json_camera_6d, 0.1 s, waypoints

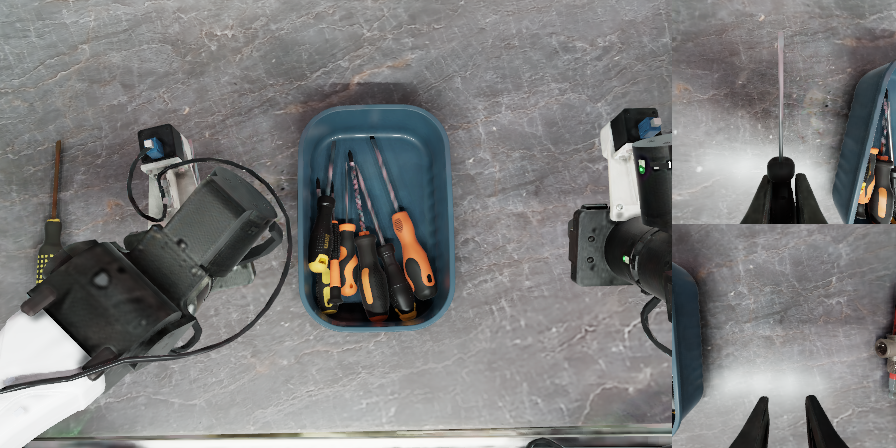R 249 5 661, -6 -18 98, 100 -3 5, 28. L -126 10 672, 1 -24 97, 98 -21 -6, 17. Camera 777, 0 -16 -99
{"right": {"position": [0.249, 0.005, 0.661], "rotation": [-0.017, -0.984, -0.177, 0.998, -0.027, 0.054], "gripper": 0.028}, "left": {"position": [-0.126, 0.010, 0.672], "rotation": [-0.218, -0.948, -0.231, 0.976, -0.210, -0.060], "gripper": 0.017}}

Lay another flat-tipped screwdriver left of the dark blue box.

{"right": {"position": [0.249, 0.005, 0.661], "rotation": [-0.009, -0.984, -0.177, 0.998, -0.019, 0.056], "gripper": 0.028}, "left": {"position": [-0.176, 0.007, 0.652], "rotation": [-0.175, -0.923, -0.343, 0.984, -0.149, -0.100], "gripper": 0.000}}
